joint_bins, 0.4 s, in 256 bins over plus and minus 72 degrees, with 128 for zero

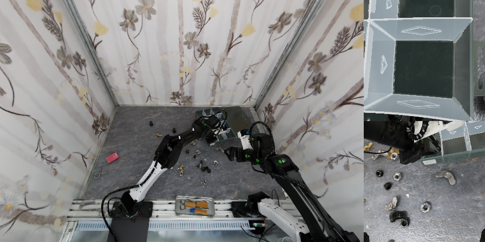R joints 15 48 49 -50 -8 12, 230 -213 204, 58 32 -75, 20 -95 -25, 96. L joints -45 148 132 -43 11 24, 413 -157 39, 23 -46 -86, -95 -30 -9, 20. Camera -130 69 884, 63 -1 -77, 0 -100 2

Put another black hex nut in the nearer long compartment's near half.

128 128 128 128 128 128 254 128 128 128 128 128 128 51
